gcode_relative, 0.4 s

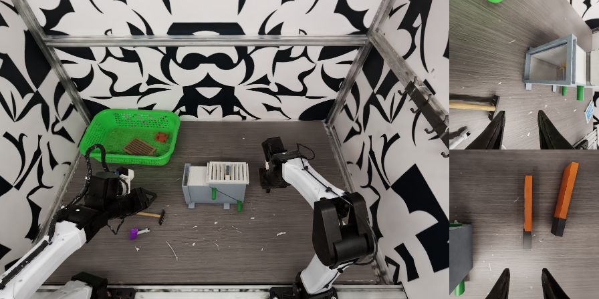R 360 -234 89, 30 -3 -95, 3 -100 4, 31. L 274 176 136, 55 -48 -69, 7 -79 61, 34. Camera -108 -57 884, 62 -1 -79, -1 -100 1

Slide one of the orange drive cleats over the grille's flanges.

T1 G91 G1 X0.3 Y-3.0 Z-9.8 A0.1 B-0.6 C-0.6 S31.9
T2 G91 G1 X0.0 Y0.0 Z0.0 A0.0 B0.0 C0.0 S34.2
